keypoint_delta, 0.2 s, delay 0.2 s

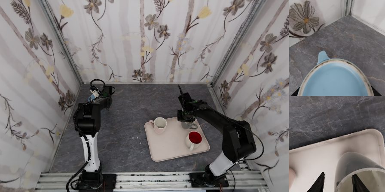R 271 811 474, 3 96 27, 100 -1 -7, 45. L -338 841 649, -63 59 50, 64 2 77, 79. Camera 900, 2 77 64, 100 -2 0

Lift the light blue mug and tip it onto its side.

R497462488489499496498502499 L502464495480501469532506534
